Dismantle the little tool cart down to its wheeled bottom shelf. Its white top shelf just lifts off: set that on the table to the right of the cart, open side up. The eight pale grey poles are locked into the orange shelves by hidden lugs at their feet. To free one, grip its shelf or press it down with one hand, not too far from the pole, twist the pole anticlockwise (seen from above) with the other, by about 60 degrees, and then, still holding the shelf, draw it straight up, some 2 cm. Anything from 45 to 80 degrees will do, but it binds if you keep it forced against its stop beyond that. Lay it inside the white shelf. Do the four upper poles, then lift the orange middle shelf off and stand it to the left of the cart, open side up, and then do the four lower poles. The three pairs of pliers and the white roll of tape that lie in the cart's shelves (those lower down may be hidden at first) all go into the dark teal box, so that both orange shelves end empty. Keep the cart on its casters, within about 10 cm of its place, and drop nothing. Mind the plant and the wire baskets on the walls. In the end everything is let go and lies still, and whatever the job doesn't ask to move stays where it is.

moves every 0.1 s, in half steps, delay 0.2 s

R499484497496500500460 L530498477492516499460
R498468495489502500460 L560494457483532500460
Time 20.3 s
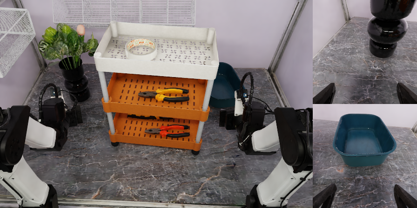C546 R576676411499540592600495503088 L412676409474541587596506526088

R498424495489502500472 L587468426484552498460
R495382502491502501491 L608446411485566494460
R495358502490504503495 L612430393490576494461
R495360496483506504500 L615430381490582494480
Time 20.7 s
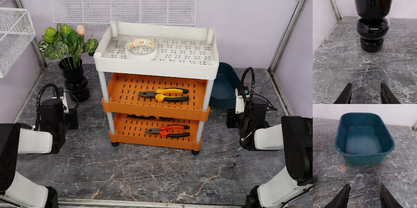C546 R576666411499542591600495503040 L421668401490543590600505508020

R499380487472510506500 L615436371487586495500
R501394481465510508500 L613432368487588495500
R501390470463512507500 L609418368489586496500
R499382459465512508500 L607412368493584495500
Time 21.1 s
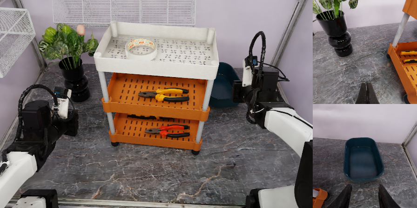C546 R575639414501544590600497501040 L437651384527539588595503470000

R494378450467512509500 L601418378494578493500
R492382443467512509500 L589430391494570493500
R487390435469512507500 L569444415494554493500
R484392430474514507500 L554448433498542493500
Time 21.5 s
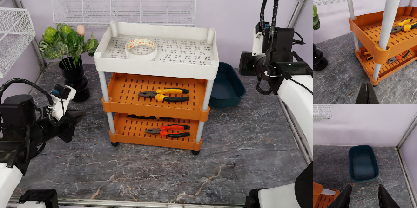C546 R574612411503551586600501496040 L450635368557537574579502438000

R472402427479514505500 L537462454500528496500
R465410429484516502500 L525472469501520496500
R450436440489516502500 L516480481501512498500
R442454450491518501500 L510484487503508499500
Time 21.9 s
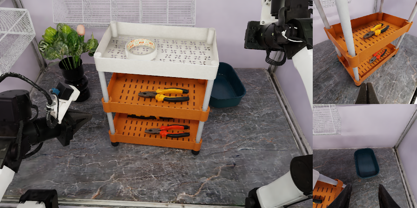C546 R568588404503553585600504494040 L456630361569536563568500427000

R433484463494520500500 L508484490503506499500
R428500476496520499500 L505482493505506498500
R436518488497516497500 L505482493505506498500
R446518501500514496500 L505482493505506498500
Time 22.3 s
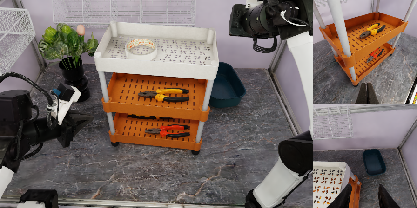C546 R552581398502554584600505494040 L457630360570536562567499426000

R466512504501512496500 L505484493
R477506504503508499500 L503490497
R496498500504508500500 L501496498
R505490498504508500500
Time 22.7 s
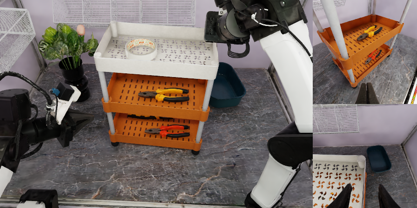C546 R542585398505556583600502493040 L458628359572534561565500424000

R507490498504506500500
R505492498504506501500
R504492500
R504492500
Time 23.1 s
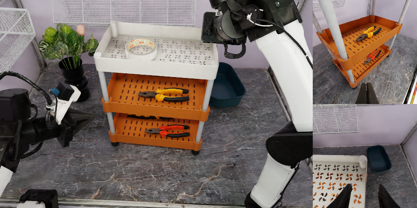C546 R542585398506556583600502491040 L458628359572534560564500423000

R504494500
R503496499
hold
hold
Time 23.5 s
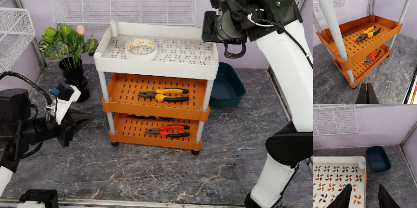C546 R542584398508555583599502489040 L458628359572534560564500423000

hold
hold
R498510493499498502500
R497520486496498505500
R499532487
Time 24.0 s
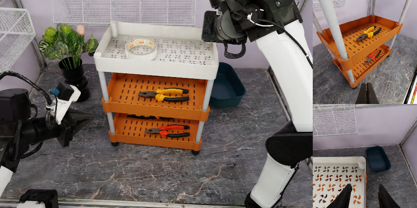C546 R542585398508555583599502489040 L458628359572534560564500423000

R499526491500498504500
R500522494502498505500
R496516499504498506500
R492518503503498503486
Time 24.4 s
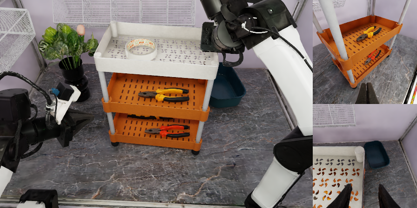C546 R543593397510559580599498489040 L458628359572534560564500423000

R492520505499498502486
R492510503501498503467
R496500500503498503473
R496498500503498503491
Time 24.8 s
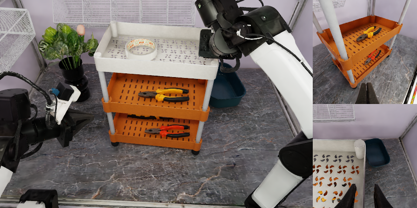C546 R543597397511560579599497489009 L458628359572534560564500423000

R500504500
hold
hold
R497490501504498506499
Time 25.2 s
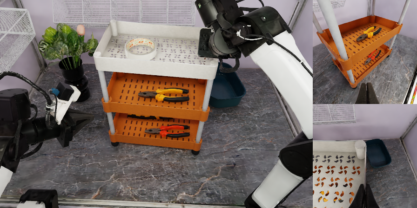C546 R542596397510559580599500488002 L458628359572534560564500423000

R494480504508500514499
R492472503508500518499
R493462502509502521499
R494452500510502523499
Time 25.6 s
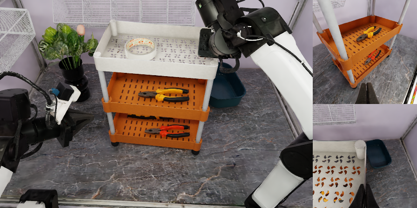C546 R542596397509559580599500489002 L458628359572534560564500423000

R495442502512502524499
R495442502511502521499
R497446503510502519499
R493454508508502518499
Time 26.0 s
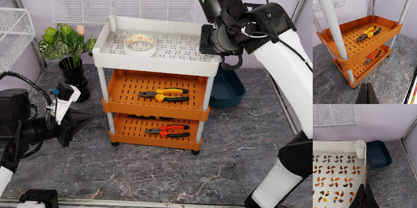C546 R542591397507558581599503490002 L458628359572534560564500423000

R492462510508502518499
R489468511509502516499
R492474510507502516499
R493476508507504516499
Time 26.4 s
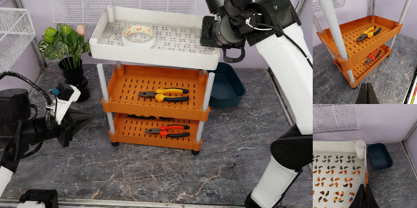C546 R541587397506557582599504490002 L458628359572534560564500423000

R495474507509504516499
R496476505509504516499
R498474506511504517499
R497474507511504517499
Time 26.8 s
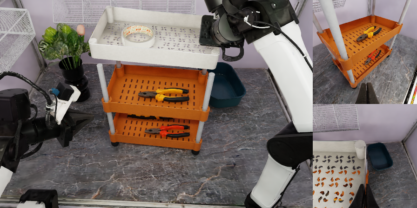C546 R541587397506558581599503490002 L458628359572534561564500423000

R495474507511504517499
R496476505509502514499
R496480505508502512499
R496490505503500508499
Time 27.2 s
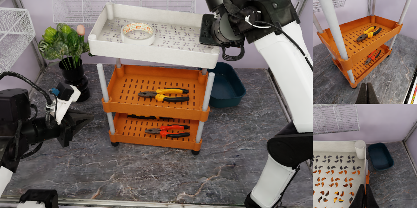C546 R541586397505556583599508489002 L458628359572534561564500423000

R499494502
hold
hold
R499506502
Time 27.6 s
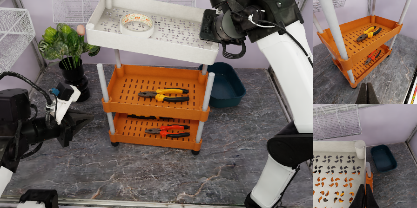C546 R540584398503554584599512489002 L458628359572534561564500424000

R499506502
R499506502
R499506502
R499506502
R499506502
R500506500
R500504500
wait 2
R527498480499504497499
R553494463499506497499
R584488443498512499499
R608476422501516503499
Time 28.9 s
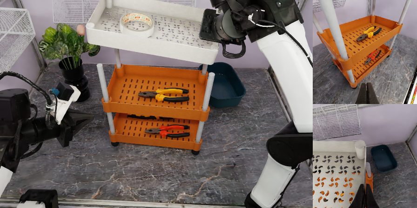C546 R541585398504556583599511488002 L458628359572534561564500424000

R624470407504520506499
R628478402502522505499
R627492404500526506499
R621504410498528506499
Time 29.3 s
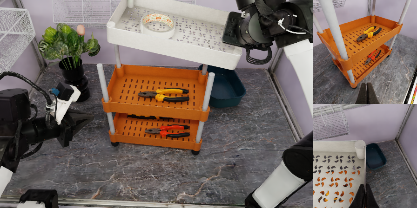C546 R559581387512554583597513478002 L458628359572534561564500424000

R613514413497532507499
R609518413499534508499
R606524410502540507499
R605530408502546507499
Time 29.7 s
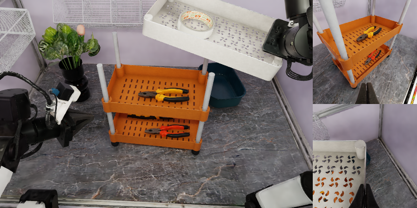C546 R580581374527554580590517459002 L458628359572534561564500424000

R599538405502554505499
R594544408503560503499
R578564414503562503499
R572576421503564503499
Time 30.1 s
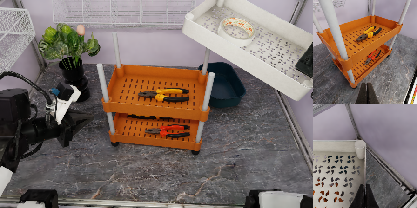C546 R598588358548556568573518434002 L458628359572534561564500424000

R555594429506562502499
R544606438506558502499
R533618448504554500499
R529622453503554499499
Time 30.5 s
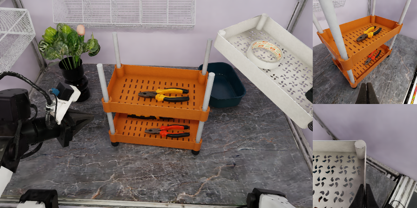C546 R607606346565559548549515414002 L458628359572534561564500424000

R522622470504550495499
R517620483503550493499
R510620495508544490499
R507618503513542488499
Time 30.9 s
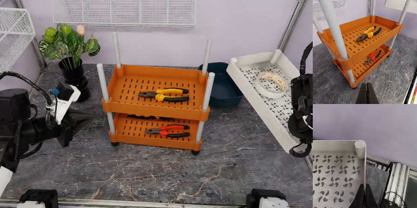C546 R609634342572564526528508404002 L458628359572534561564500424000

R505618504514538486499
R502618505512536485499
R499610504511532487499
R497602503509530488499
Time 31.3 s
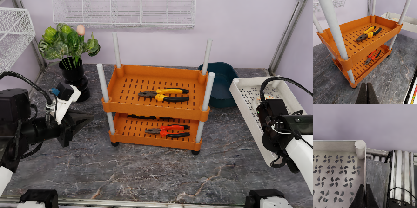C546 R607656343575565514514506401002 L458628359572534561564500424000

R497584501510524487499
R497574501507520488499
R503560499505510487499
R508550497501504487499
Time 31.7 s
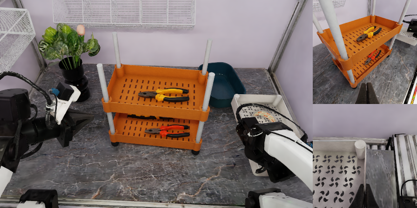C546 R605676344577564503501503400002 L458628359572534561564500424000

R512538492499500487499
R511528489494498487499
R513514484492496486499
R514502480488496487499
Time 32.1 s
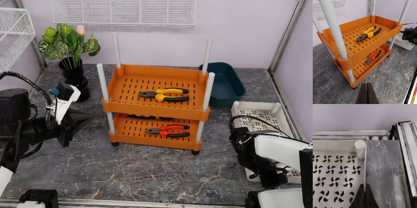C546 R605685344577563502499504400002 L458628359572534561564500424000

R511498478487498490499
R508496479486498492499
R506496479486498492540
R506496479487498495540
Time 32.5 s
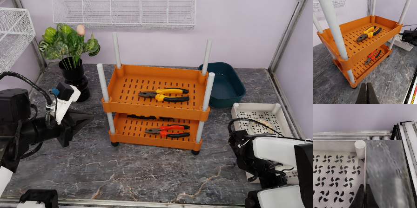C546 R606685344580561503500505400002 L458628359572534561564500424000

R506494472483498493530
R507494471481498493506
R507494471481498493500
R506494474481496493500
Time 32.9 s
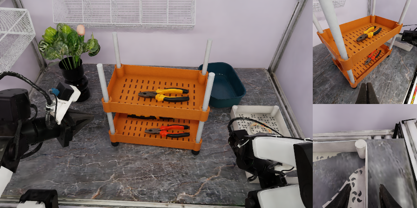C546 R606686344579561504499507400045 L458628359572534561564500424000

R505494481485498494500
R505494487489498496500
R505494493495498496500
R503494497
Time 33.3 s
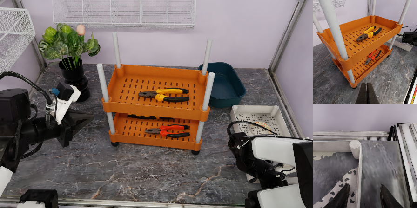C546 R607685341580559500500500400045 L458628359572534561564500424000

hold
hold
hold
hold
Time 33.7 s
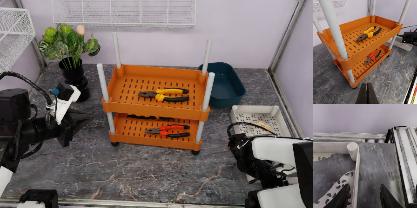C546 R607685341581558500500499400045 L458628359572534561564500424000

hold
hold
hold
R503476510492496503500
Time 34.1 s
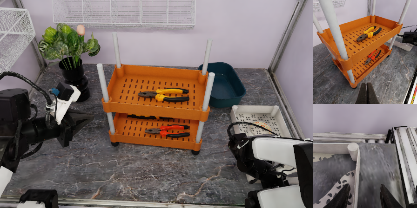C546 R607684341581558500501499400045 L458628359572534561564500424000

R508452518487494506500
R501430548485484516500
R490424569482474525500
R474440595474454533484
R464458610470438538484
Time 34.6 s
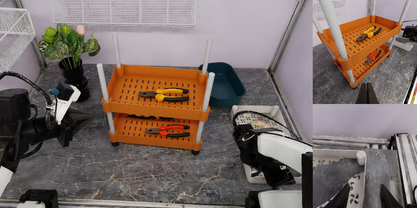C546 R608675347579561503506497400045 L458628359572534561564500424000

R463480612472428539491
R466490615478422541500
R474502617483420543500
R478504622488420542500
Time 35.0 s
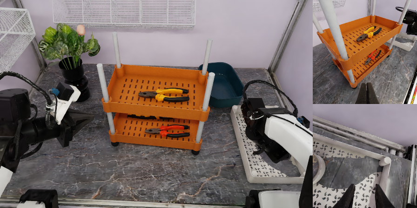C546 R604669361565574513535485408030 L458628359572534561564500424000

R486510630494420543500
R493510635499422542500
R505510631504430540500
R513510627507436537500
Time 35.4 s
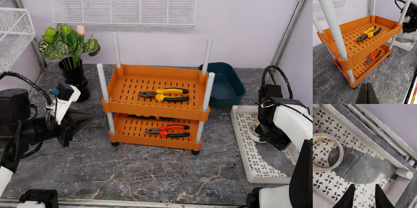C546 R605673374540590519568485428030 L458628359572534561564500424000

R519508617512446530500
R523506607517456524500
R518506582515470517500
R514506559513482511500
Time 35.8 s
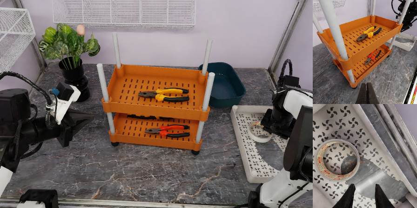C546 R609677384523595521582492443030 L458628359572534561564500424000

R506500545513490510500
R505492543515494506500
R505486543518496505500
R507486543518498505500
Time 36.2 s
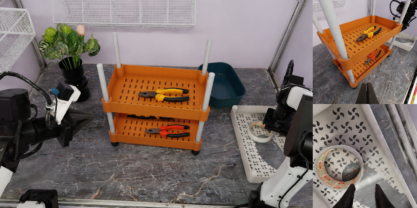C546 R610680386519596520586494449030 L458628359572534561564500424000

R506486541518498505500
R507486542518498505500
R505488536516498504500
R503492525510498502500
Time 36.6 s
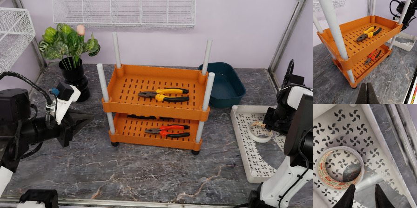C546 R610679389518596523586496449030 L458628359572534561564500424000

R499496513
R500498504
hold
hold
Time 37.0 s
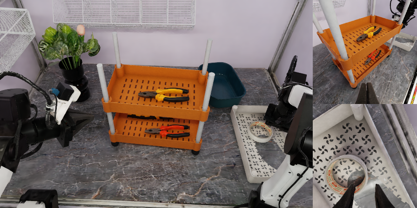C546 R611678392517595528587500450030 L458628359572534561564500424000

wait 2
R507518505503500499500
R512534513508500497500
R509554510505500498500
R503568499
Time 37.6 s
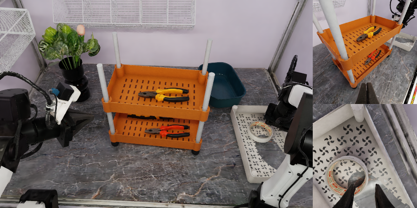C546 R612678394517594530587500450030 L458628359572534561564500424000

R497564490497500501500
R496554488497502501500
R495538490
R494532487497502501500
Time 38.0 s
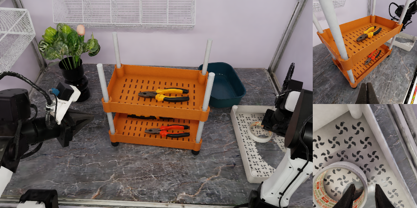C546 R612688393517594529587499450030 L458628359572534561564500424000

R494524487
R494518487
R494516487495500502470
R492516486495500502470
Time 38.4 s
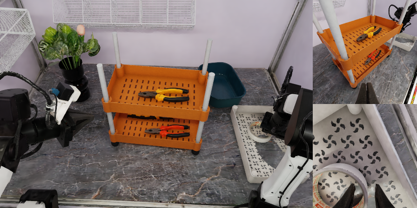C546 R612690393518594530587499450030 L458628359572534561564500424000

R493516484495502502490
R493516484495502502493
R493516484495502502493
R493516484495500502493
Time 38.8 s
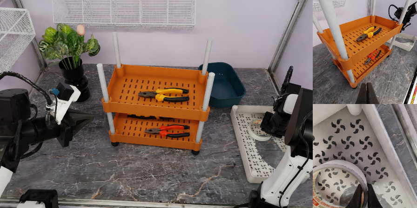C546 R612690394518594530587499450008 L458628359572534561564500424000

R492494482
R490472481
R490450481
R492430482
R498430499
R503440510505500498493
